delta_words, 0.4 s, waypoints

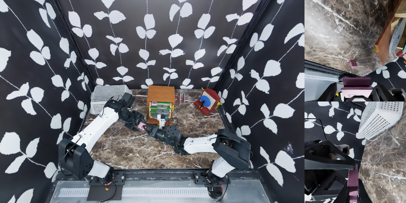R -34 668 356, -86 10 50, 24 94 23, 13. L -59 662 364, 52 85 6, 45 -33 83, 59. Camera 856, 1 77 64, 100 -1 0

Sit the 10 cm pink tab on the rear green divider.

R right 5 down 15 away 2 tipaway 4 ccw 4 tipright 13 close 13 L left 42 up 24 away 16 tipaway 2 cw 1 open 1
